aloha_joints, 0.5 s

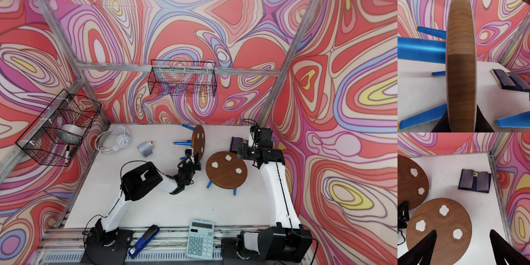R joints 1 78 81 -54 1 0, 361 -307 273, 64 0 -77, 0 -100 0, 80. L joints -50 132 64 62 -37 -18, 437 -51 100, 97 -20 -9, -18 -95 24, 20. Camera -117 -80 915, 67 2 -74, 7 -100 4
[-0.880, 2.301, 1.125, 1.077, -0.654, -0.306, 0.21, 0.018, 1.368, 1.422, -0.935, 0.011, -0.007, 0.87]

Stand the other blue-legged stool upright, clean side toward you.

[-0.894, 2.147, 1.066, 1.094, -0.698, -0.734, 0.00, 0.018, 1.368, 1.422, -0.935, 0.011, -0.007, 0.86]
